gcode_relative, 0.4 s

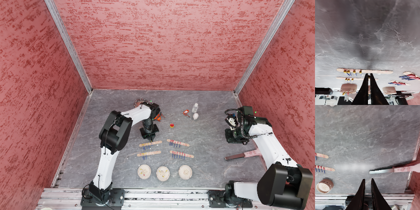R 255 -336 136, 21 0 -98, 0 -100 0, 13. L 303 86 26, -26 -11 -96, 34 -94 2, 4. Camera -124 56 882, 63 -1 -77, 1 -100 1

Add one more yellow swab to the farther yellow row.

T1 G91 G1 X0.0 Y0.0 Z0.0 A0.0 B0.0 C0.0 S13.7
T2 G91 G1 X-0.2 Y0.8 Z-0.4 A0.0 B0.2 C0.2 S0.0
